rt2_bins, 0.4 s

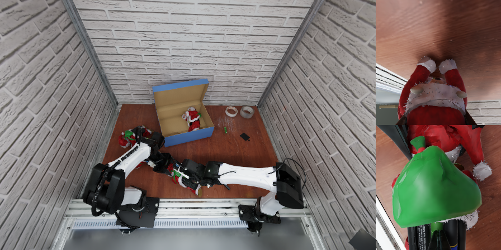R 128 67 99, 24 35 -91, 92 -38 9, 3. L 164 161 91, -13 -55 -82, 97 -24 0, 46. Camera -135 83 886, 61 1 -79, 7 -100 4

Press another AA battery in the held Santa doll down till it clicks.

0 127 132 169 139 125 128 246 128 128 128 127 128 128 138
